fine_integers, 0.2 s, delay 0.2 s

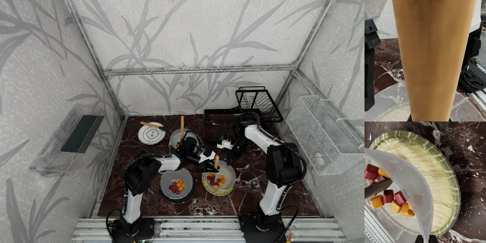R 268 -197 97, -29 37 -88, 57 -67 -47, 5. L 215 -114 143, -43 -89 -14, -90 42 12, 17. Camera -132 36 904, 67 1 -75, -3 -100 -4
26800,-19686,9674,-25090,-9126,2000,547,21474,-11440,14347,10321,-14397,7333,1665

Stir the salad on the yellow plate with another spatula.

26790,-19679,9688,-25079,-9137,1998,158,19914,-16539,14776,9808,-14669,6452,0
